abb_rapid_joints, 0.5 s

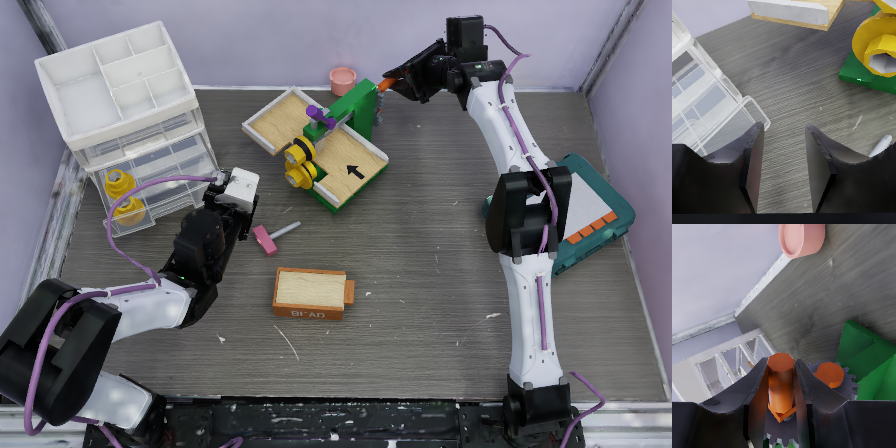R joints 9 144 138 -34 -20 67, 626 -119 171, 67 46 -59, -42 -43 -80, 18. L joints -27 84 26 49 -16 14, 380 172 142, 97 -19 -16, -22 -94 -27, 31. Camera -153 4 980, 49 -1 -87, -1 -100 0
T_ROB_R: MoveAbsJ [8.7,143.6,138.2,-33.6,-20.1,66.9], vmax, fine, tool0;
T_ROB_R: g_MoveTo 17.8;
T_ROB_L: MoveAbsJ [-27.0,84.1,25.6,49.1,-16.1,14.0], vmax, fine, tool0;
T_ROB_L: g_MoveTo 30.8;

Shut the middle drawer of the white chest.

T_ROB_R: MoveAbsJ [8.7,143.8,138.7,-33.9,-20.1,66.9], vmax, fine, tool0;
T_ROB_R: g_MoveTo 3.1;
T_ROB_L: MoveAbsJ [-25.4,74.0,29.7,18.3,-31.8,-8.2], vmax, fine, tool0;
T_ROB_L: g_MoveTo 29.9;
